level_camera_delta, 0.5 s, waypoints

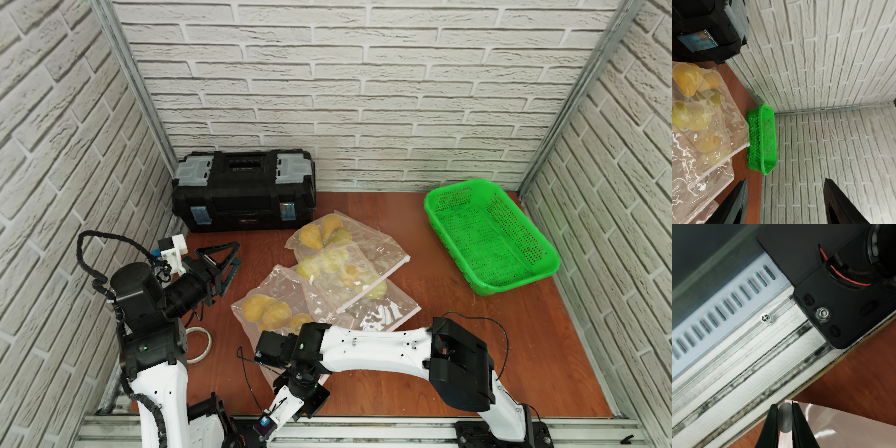R -79 839 160, -20 91 -36, -79 7 61, 10. L -197 581 388, 59 12 80, 19 -98 0, 53. Camera 895, 1 78 63, 100 -1 0

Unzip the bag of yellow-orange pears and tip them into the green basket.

R504428506502500508490 L500499499499499500499
